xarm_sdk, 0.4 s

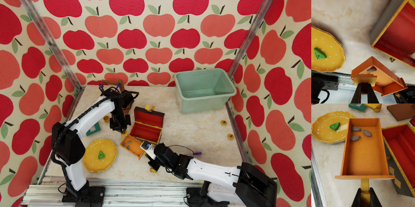R 172 -9 105, 40 67 -63, 85 -52 -1, 14. L 278 123 159, -19 -4 -98, 23 -97 -1, 10. Camera -87 -64 885, 61 2 -79, 1 -100 -1
right.set_servo_cartesian([171.9, -9.3, 104.9, -178.8, -50.9, 57.5])
right.set_gripper_position(126)
left.set_servo_cartesian([277.8, 122.9, 159.0, -179.5, 11.0, 13.2])
left.set_gripper_position(91)

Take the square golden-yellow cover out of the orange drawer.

right.set_servo_cartesian([171.0, -11.0, 103.1, -178.7, -50.2, 57.4])
right.set_gripper_position(0)
left.set_servo_cartesian([309.4, 156.2, 138.0, -176.9, 9.2, -9.5])
left.set_gripper_position(0)
